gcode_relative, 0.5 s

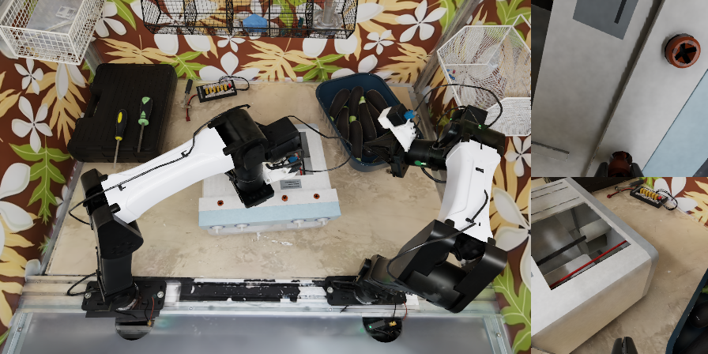R 279 -295 248, 49 71 -50, 82 -57 -1, 0. L 181 -20 196, 2 -3 -100, -90 -43 0, 13. Camera -113 -36 834, 48 -2 -88, -2 -100 1

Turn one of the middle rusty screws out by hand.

T2 G91 G1 X-0.2 Y0.2 Z0.4 A0.0 B1.5 C54.7 S0.0
